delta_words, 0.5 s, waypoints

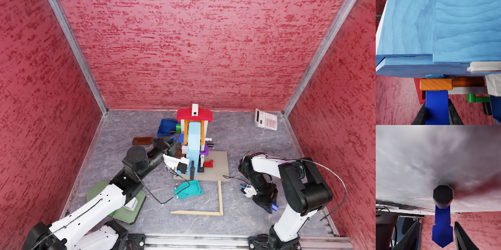R 365 850 262, 50 75 -43, 62 3 78, 45. L -37 586 426, 68 0 73, -1 100 1, 24. Camera 898, 0 76 65, 100 -1 0

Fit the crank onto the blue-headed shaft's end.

R right 6 down 3 away 2 tipaway 2 ccw 1 tipleft 1 open 1 L right 6 down 1 near 5 cw 2 close 24
